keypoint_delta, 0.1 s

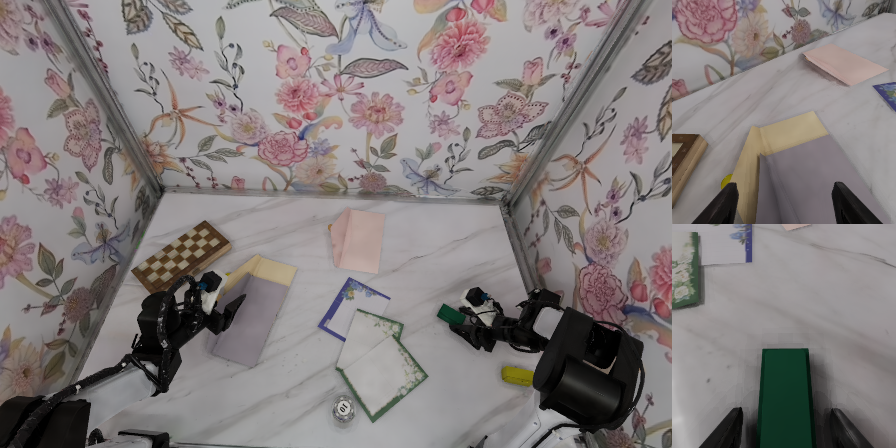R 319 842 365, -65 60 46, 59 2 81, 59. L -238 747 392, 50 33 81, 82 14 -56, 65. Camera 861, 1 78 62, 100 -1 0

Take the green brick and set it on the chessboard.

R500500500521501529478500470 L505496503507503485522506491
